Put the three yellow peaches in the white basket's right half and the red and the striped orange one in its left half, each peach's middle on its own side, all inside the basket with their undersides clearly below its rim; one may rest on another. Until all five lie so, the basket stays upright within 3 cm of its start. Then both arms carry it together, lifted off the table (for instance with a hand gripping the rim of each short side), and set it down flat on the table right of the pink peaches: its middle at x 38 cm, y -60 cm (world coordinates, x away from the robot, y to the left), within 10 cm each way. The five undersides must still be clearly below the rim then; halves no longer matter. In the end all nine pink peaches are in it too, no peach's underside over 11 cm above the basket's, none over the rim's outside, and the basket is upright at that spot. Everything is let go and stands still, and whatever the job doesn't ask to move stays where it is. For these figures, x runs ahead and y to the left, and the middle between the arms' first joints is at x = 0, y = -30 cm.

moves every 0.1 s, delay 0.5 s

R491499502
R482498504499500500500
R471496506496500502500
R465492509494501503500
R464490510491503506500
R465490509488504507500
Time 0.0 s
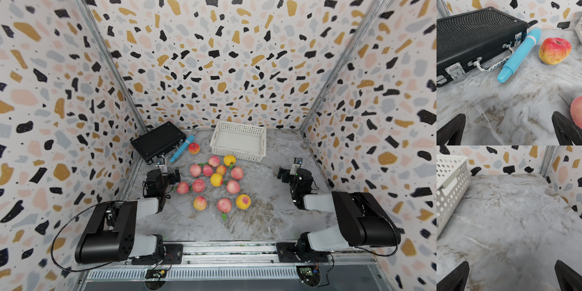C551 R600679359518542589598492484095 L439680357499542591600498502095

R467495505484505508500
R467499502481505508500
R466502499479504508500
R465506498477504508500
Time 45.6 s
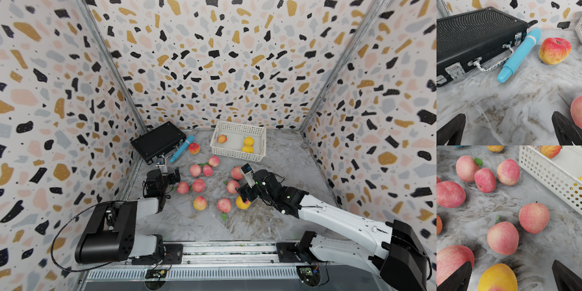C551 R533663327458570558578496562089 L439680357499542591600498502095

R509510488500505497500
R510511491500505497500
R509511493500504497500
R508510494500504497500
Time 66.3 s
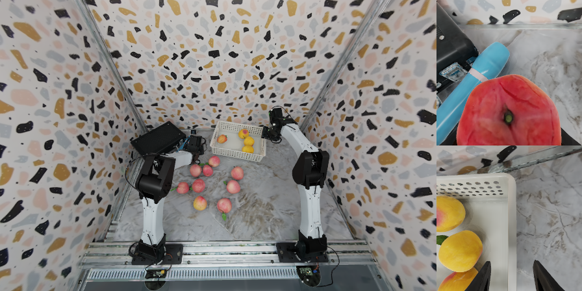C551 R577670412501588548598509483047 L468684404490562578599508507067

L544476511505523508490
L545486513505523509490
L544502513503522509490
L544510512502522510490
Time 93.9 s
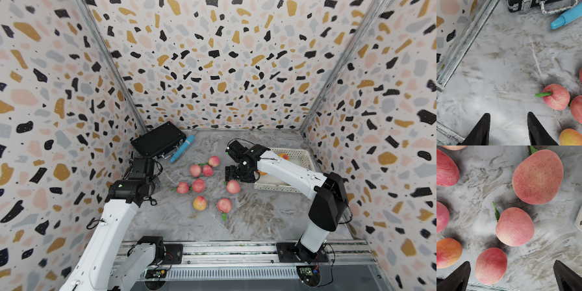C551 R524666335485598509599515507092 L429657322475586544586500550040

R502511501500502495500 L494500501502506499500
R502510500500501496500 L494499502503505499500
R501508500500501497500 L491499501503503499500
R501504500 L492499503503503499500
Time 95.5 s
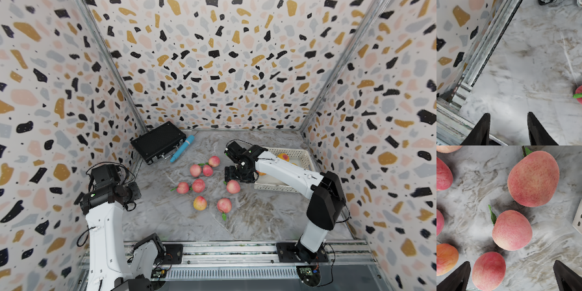C551 R524668336488599510599511504092 L412659313477589538587502549040

R501502499 L500496507504501500500
R501502499 L500497506504501499500
R501502499 L500497506504501499500
R501502499 L500497506503501500500
R501501499 L500497505503501500500
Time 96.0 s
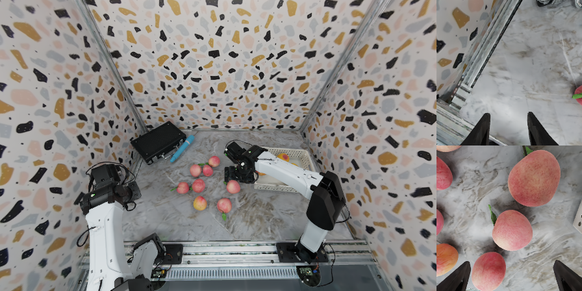C551 R524669336489599510599511505092 L412659314477589539588502548040

L499497505503500500500
L499497505503500500500
L500497505503500500500
L499497505503500500500
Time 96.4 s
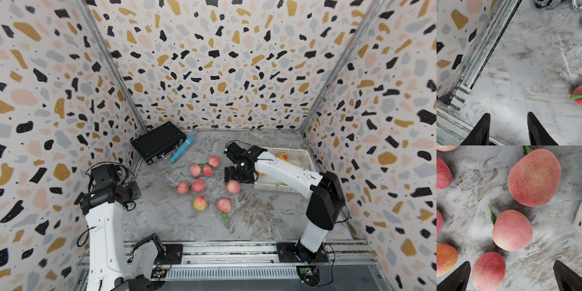C551 R524669336489599510599511505092 L412658314477589540588501548040

L499497505503500500500
L500497505503500500500
L499497505503500500500
L500497505503500500500
L500497505503500500500
L499497505503500500500
L499497505503500500500
L499496505504500500500
R500508501 L499496505504500500500
R500516502 L500496505504500500500
R498528503 L500497504503500500500
R495534506 L500497504503500500500
R493535508 L499496504503500500500
R490533510503500503500 L500497504503500500500
R489527511503500504500 L500496504503500500500
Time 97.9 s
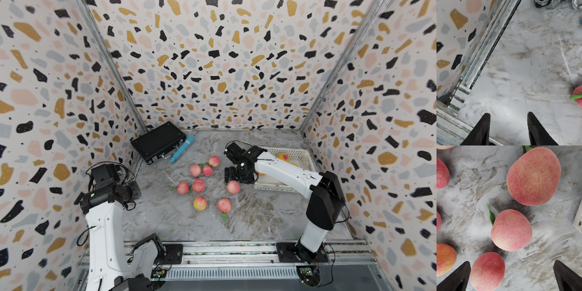C551 R524670335490599509599510504092 L412659315477589540588501548040

R489522511504500504500 L499496504503500500500
R490515509504500504500 L500497504503500500500
R492510508503500503500 L500497504503500500500
R493504507503500503460 L500496504503500500500
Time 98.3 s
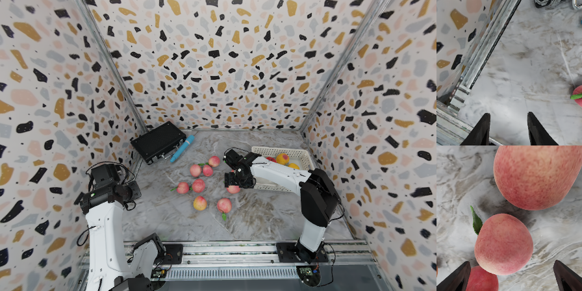C551 R525681334492600506600507504092 L412659315477589540588501548040

R494500506502500502460 L500496504503500500500
R496499504502500502473 L499496504503500500500
R496498503501500502477 L499496504503500500500
R496498503501500502478 L500497504503500500500
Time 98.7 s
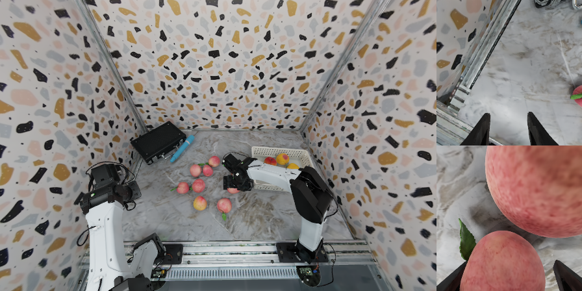C551 R524690336492599507600508504092 L412659315477589540588501548040

R496498503501500502478 L500496504503500500500
R498481502 L499497504503500500500
R499463501 L499497504503500500500
R500442501 L500496504503500500500
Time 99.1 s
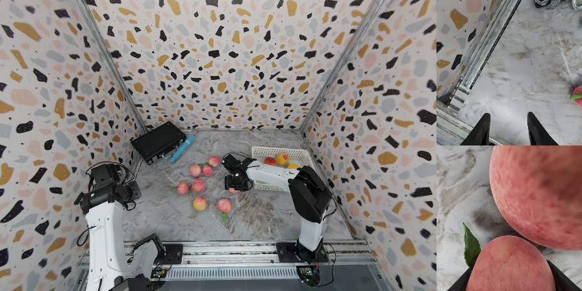C551 R523691336491599508599509504070 L412659315477589540588501548040

R501424502503500503490 L500496504503500500500
R509416502503500503490 L499496504503500500500
R519417501502500503490 L500496504503500500500
R531435500 L499497504503500500500
R539450501 L500496504503500500500
R544465502 L500497504503500500500
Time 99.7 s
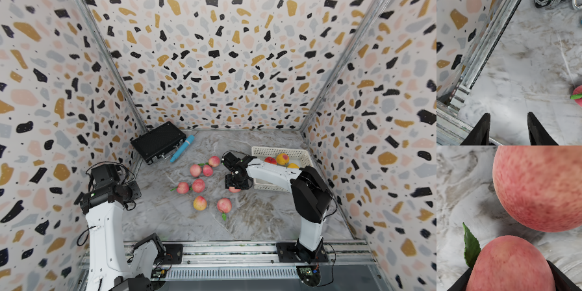C551 R523685336492599506600508504070 L412659315477589540588501548040

R543472504 L499497504503500500500
R542480506501497503490 L500496504503500500500
R542488506502496503490 L500496504503500500500
R540497505502496503490 L499497504503500500500
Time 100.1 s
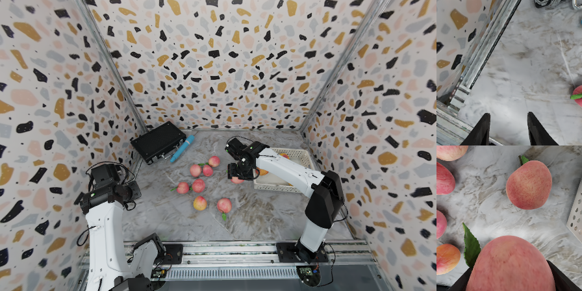C551 R527664338490599510599510503070 L412659315477589540588501548040

R537502507502495504490 L499497504503500500500
R533506510503495505490 L500496504503500500500
R530508512505495505490 L500496504503500500500
R527511513506495505490 L500496504503500500500
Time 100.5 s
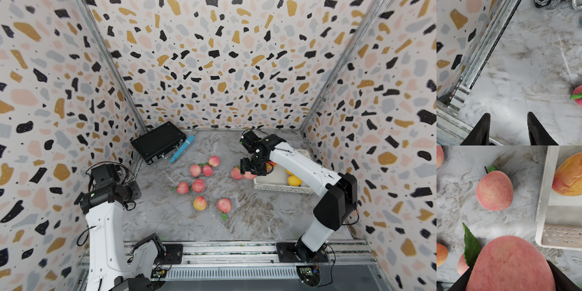C551 R541660341492599508600508501070 L412659315477589540588501548040

R524513513506495505490 L499496504503500500500
R520517514507495506490 L499497504503500500500
R518520515507496506490 L500496504503500500500
R512521514507496506490 L499497504503500500500
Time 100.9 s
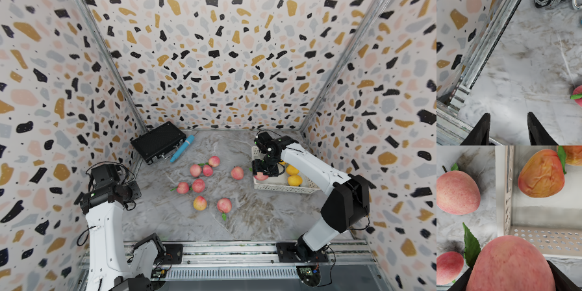C551 R556665342495600504600505500070 L412659315477589540588501548040

R507519515508496505490 L499497504503500500500
R502516513507496505490 L499497504503500500500
R500514513506497505490 L499497504503500500500
R499512512505497505490 L499497504503500500500
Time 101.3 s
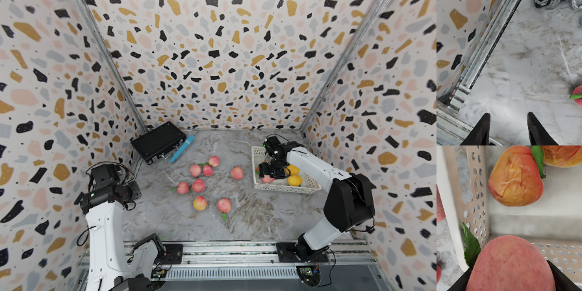C551 R565673343495600503600505500070 L412659315478589540588501548040

R499512511504498504490 L499497503
R498509509504498504490 L499498502
R498507508503498504490 L499498502
R498506507503499504490 L500498502
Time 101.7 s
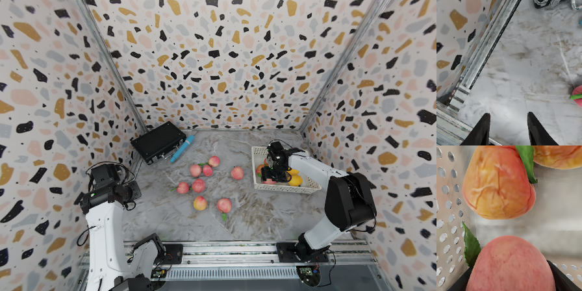C551 R569682344493600505600507502070 L412659315478589541588500548040

R498505507503499504490 L500498502
R498503506502499503514 L500498502
R498500506502499503511 L500498502
R498498506502499503508 L500498502
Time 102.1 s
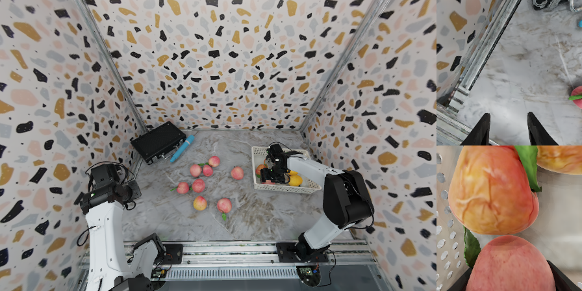C551 R570687345493600506600507503070 L412658315478588541588500548040

R498497505502499503500 L500498501
R498497505502499503500
R498497505502499503500
R498494505502499503500
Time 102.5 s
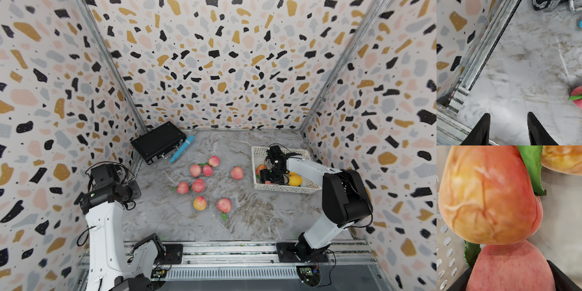C551 R570689345492599507600507503076 L412658315478588541588500548040

R499491504502499503500
R499491504502499503500
R498492505502499503500
R498491505502499503500
R498491505502499503500
R498491506502499503500
R498491506503499503500
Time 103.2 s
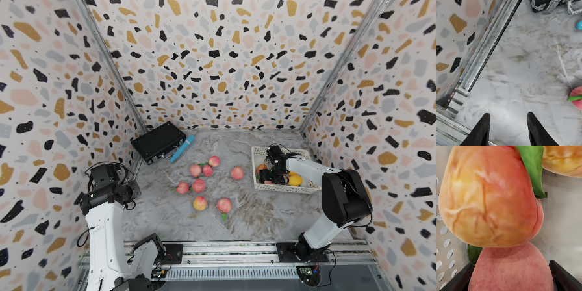C551 R570689346492599507600507503081 L412658316478588543588499547040

R498491506503499503500
R498491506503499503500
R498491506502499503500
R498491506502499503500
R498491506503499503500
R498491507503499504500
R498491507503499504500
R498491506503499503500
R498491506502499503500
R498491506502499503500
R498491506503499503500
R498491507503499503500
R498491507503499503500
R498491506503499503500
R498491506503499503500
R498491506503499503500
R498491506503499503500
R498491506502499503500
R498492506502499503500
R499492506502499503500
R499493505502499503500
R499493505502499502500
R498493504502499502500
R498493504502500502500
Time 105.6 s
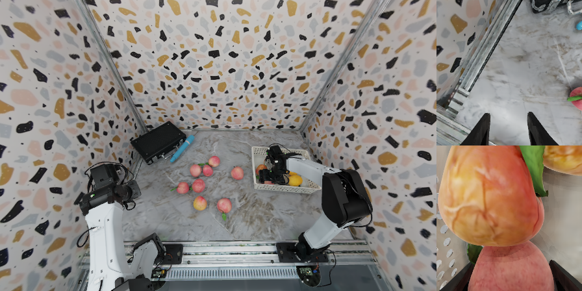C551 R570689346492599507600508504081 L412658316478588543588499548040

R498493504
R500478504
R501462504
R498443505503500501500
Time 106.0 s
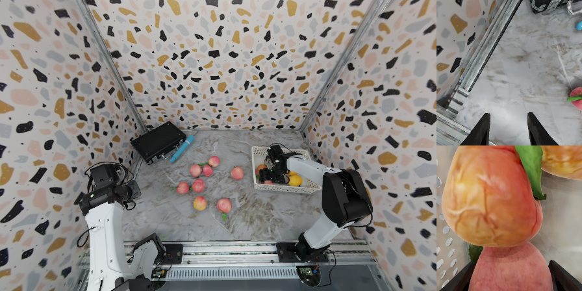C551 R570689346491599507600509504081 L412658316478588543588499548040

R495432504503501501500
R487439501502502499500
R481451498500505498500
R472469495497506496507
R468479497497507496507
R467491501497509495508
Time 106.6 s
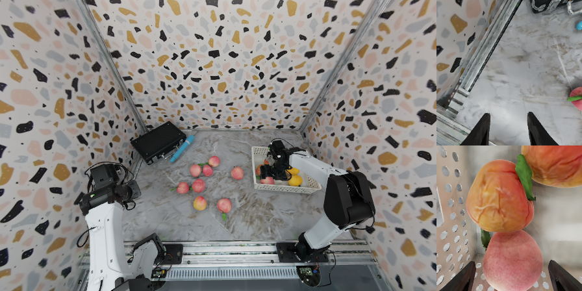C551 R570679348490599509599509504081 L412658316478588543588499548040

R467498503497510494505
R467502505499510494505
R466502508500510495500
R467505508501510495500
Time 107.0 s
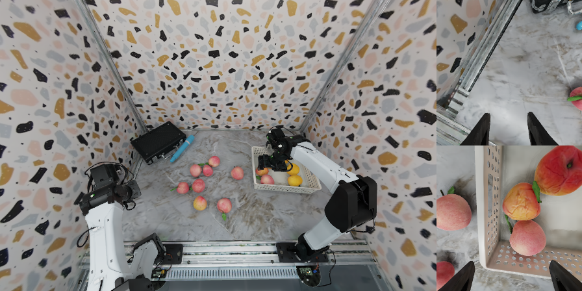C551 R562662350490599513599510503085 L412658316478588543588499548040

R468506509501510495500
R479506507501509496500
R482506506501508496500
R485506506501507496500
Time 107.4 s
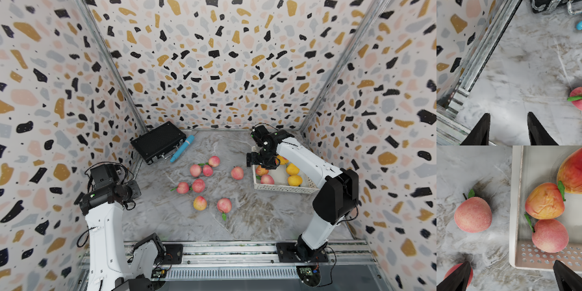C551 R550661351494599511600506499092 L412658316478588543588499548040

R483506507502506496500
R485507505501505497500
R489508504501504497500
R493507504501504497500
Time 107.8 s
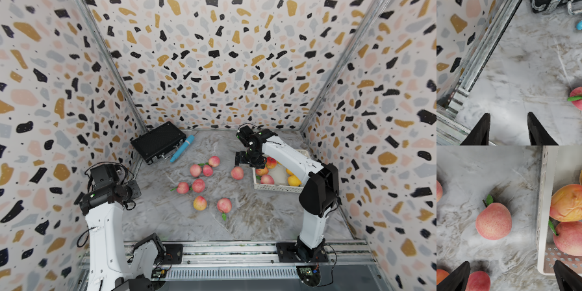C551 R538663353498599512600503493093 L412658316478588543588499548040

R494507504501503497500
R494508504501502498500
R494508504
R493508505
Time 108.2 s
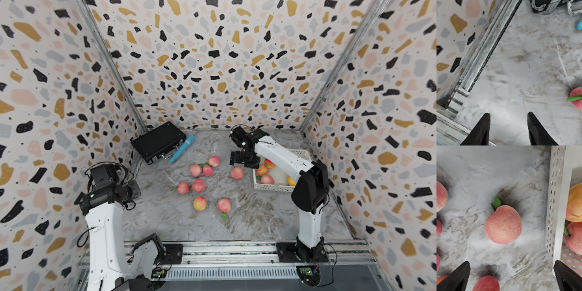C551 R533665355500599513599502489093 L412658316478588543588499548040

R494507504
R494505504
R495503505503501499500
R496502505503501499500
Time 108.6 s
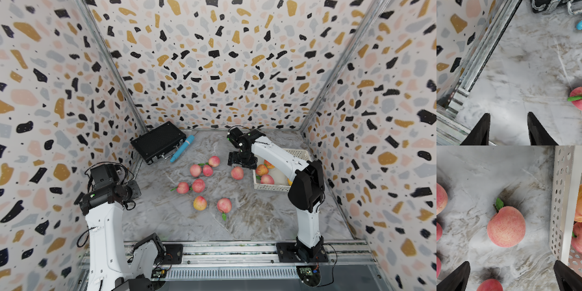C551 R531667355501599512599501487093 L412658316478588543588499548040

R497502505502501499500
R498502504
R498502504
R498502504
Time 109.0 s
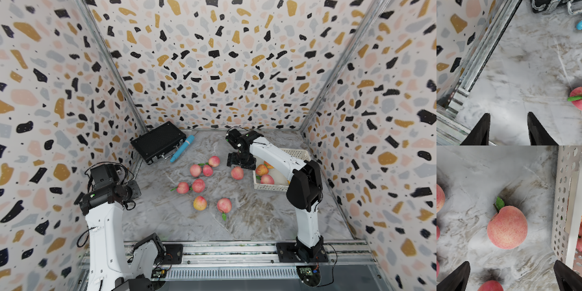C551 R530669355502599511599500487093 L412658316478588543588499548040

R498502504
R498502504
R498502504
R498501503
R498501502
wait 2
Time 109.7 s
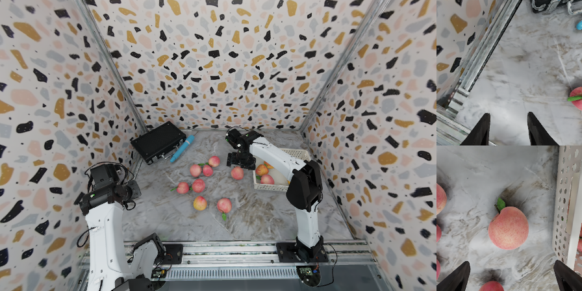C551 R530669355501599512599500487093 L412658316478588543588499548040

hold
hold
R500508501
R500516502
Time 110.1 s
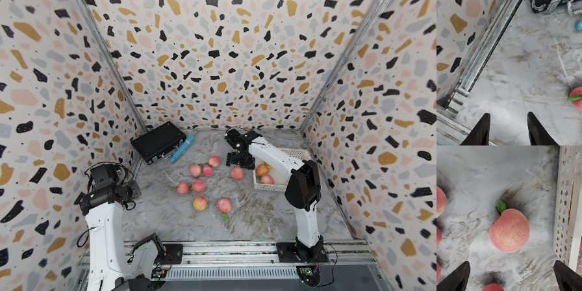C551 R529669356502599512599499486093 L412658316478588543588499548040

R501529502
R502539501
R502543503
R501542505
R501536506
R501530506
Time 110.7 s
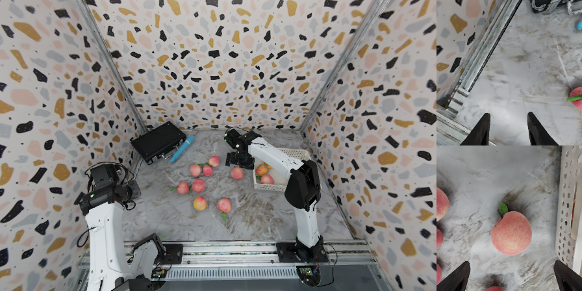C551 R529671357502599513599500486093 L412658316478588543588499548040

R501522505
R502517503
R503512501501500500460
R504509500500500499460
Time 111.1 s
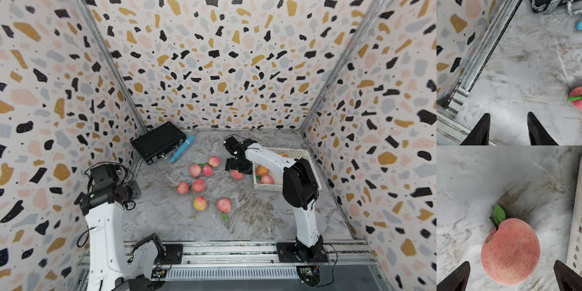C551 R529683356503599512599498486093 L412658316478588543588499548040

R504507499499500499474
R505506499499500499480
R505506499499500499481
R505506498499500499481
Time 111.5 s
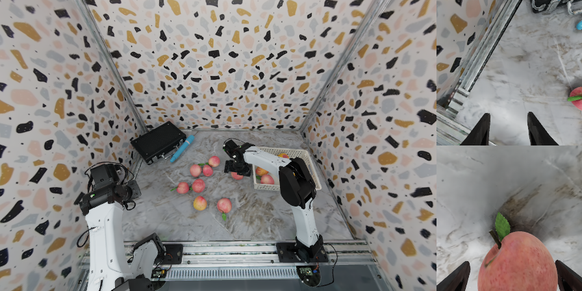C551 R528689358502599513599500486084 L412658316478588543588499548040

R505488498
R506470498
R507449498
R509433498
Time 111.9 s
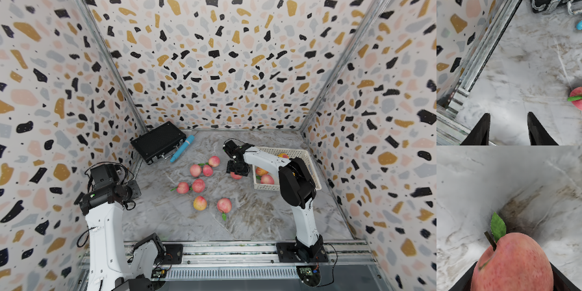C551 R528690358502599514599500486069 L412658316478588543588499548040

R519429494499498499490
R529428490498496499490
R541440488498495498490
R547450489498495498490
R550465490498494499490
R549474491498493500490
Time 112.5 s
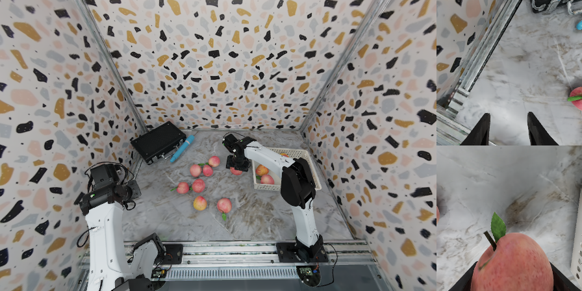C551 R527678360501599515599501486068 L412658316478588543588499548040

R550485491498493500490
R548491491498493501490
R545498492499492502490
R542500495500492503490
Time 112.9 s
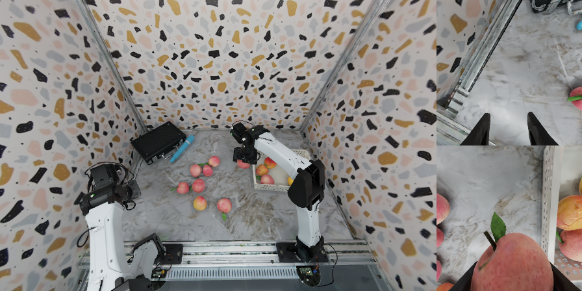C551 R534663359502599515599500488068 L412658316478588543588499548040

R540504498502491503490
R538505500503491504490
R536509500503491504490
R534511502504491504490
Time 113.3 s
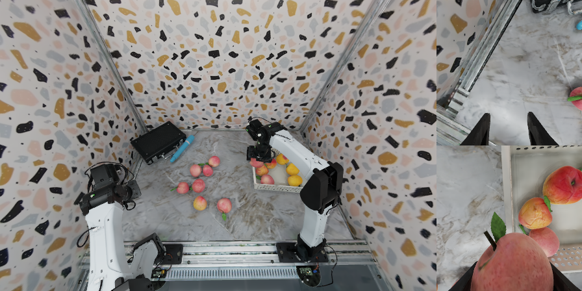C551 R552659359505599512599496491068 L412658316478588543588499548040

R532515502504491504490
R530517502504492504490
R527520503505492504490
R525521504505493504490
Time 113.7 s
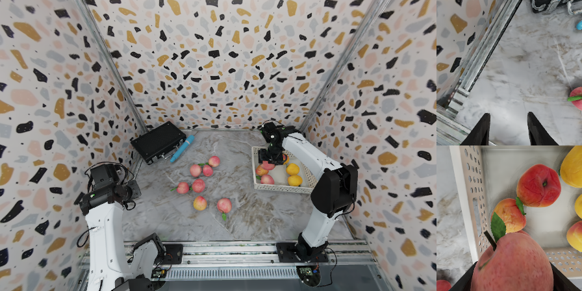C551 R567664358505599510600495494068 L412658316478588543588499548040

R520522504506494504490
R515520505506494504490
R510517505506495504490
R505514505505496504490
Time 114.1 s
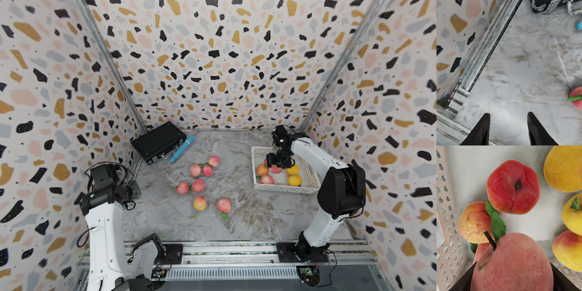C551 R579672358505600508600495498068 L412658316478588543588499548040

R503513504504497504490
R502513502503497504490
R502513499501498504490
R501513498500498503490
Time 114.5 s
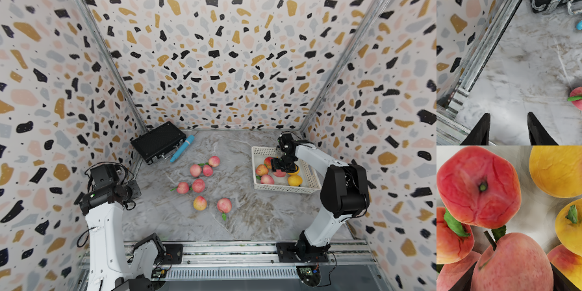C551 R586680357504600509600495500068 L412658316478588543588499548040

R501513498500498503490
R500513497500498503490
R500510496500498503514
R500507496499498503514
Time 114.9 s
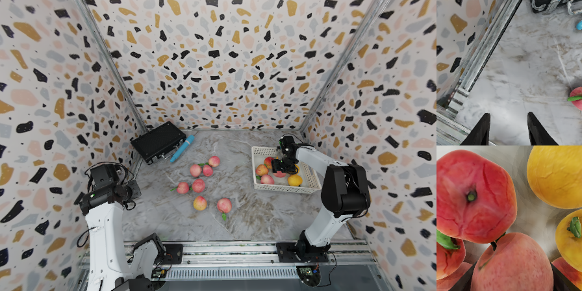C551 R588684359503599513600496502068 L412658316478588543588499548040

R500505496499498503511
R500504496499499503500
R500504496499499503500
R500504496499499503500
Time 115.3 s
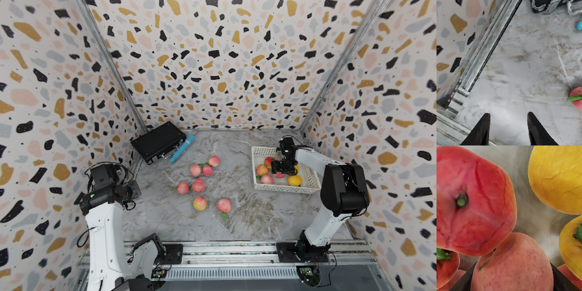C551 R588687359503599514600496503069 L412658316478588543588499548040

R500501496499499503500
R500497496499499503500
R500497496499499503500
R500498496499499503500
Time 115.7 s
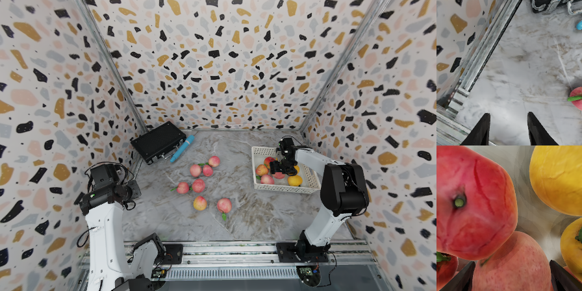C551 R588688359503599514600496503081 L412658316478588543588499548040

R500498497500499503500
R500497497500499503500
R500497497500499503500
R500497497500499503500
R500498497500499503500
R500497497500499503500
R500498497500499503500
R499498497500499503500
R499498497500499503500
R499497497
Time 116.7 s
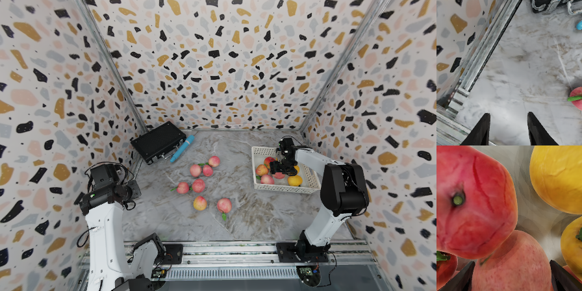C551 R588688359503599513600496503081 L412658316478588543588499548040

R500497497
R500498497
R500497497
R500497497
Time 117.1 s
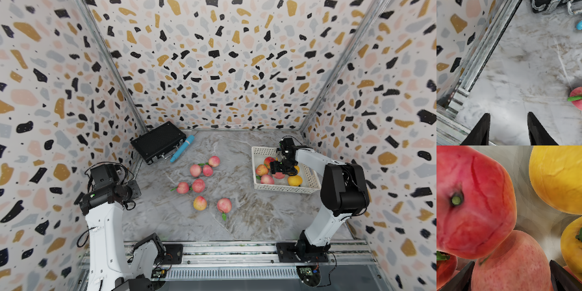C551 R588688359503599513600497503081 L412658316478588543588499548040

R500497497
R500497497
R499497497
R499498498
R499498498
R499498498
R499498498
R500497498
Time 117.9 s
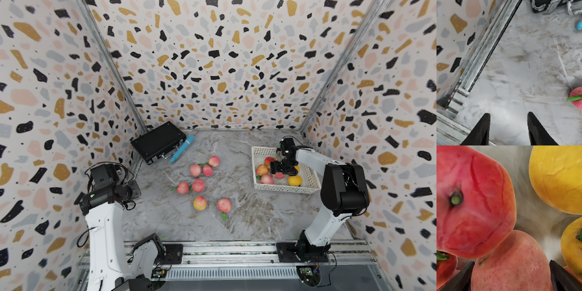C551 R588688359502599513600498503081 L412658316478588543588499548040

R500498498
R500480498
R499462498
R495442500
R491429502503500501500
R481439499502500501500
R472454494500500502500
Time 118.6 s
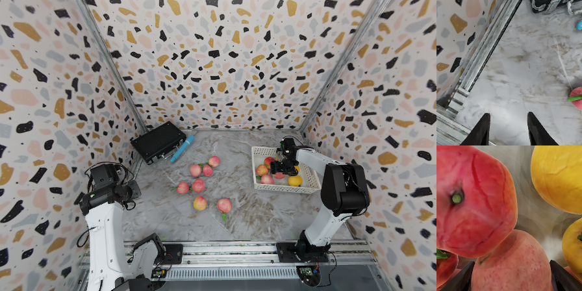C551 R588688359501599513600499504081 L412658316478588543588499548040

R461474492499501502500
R457484494500502502500
R456489499502504503500
R457491504504505503500
